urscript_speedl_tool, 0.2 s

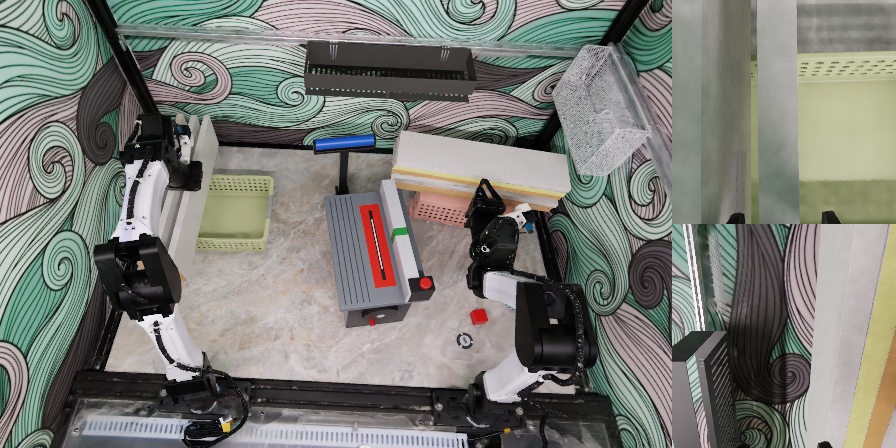R 366 778 572, 13 -3 99, 0 100 3, 29. L -338 807 600, 1 90 44, 100 0 -3, 33. Camera 1000, 2 86 51, 100 -2 0

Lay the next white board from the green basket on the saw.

speedl(in_tool([-0.002, -0.007, -0.003, 0.03, -0.02, 0.02]), a=5) # right
rq_move(173) # right
speedl(in_tool([0.000, 0.000, 0.000, 0.00, 0.00, 0.00]), a=5) # left
rq_move(169) # left
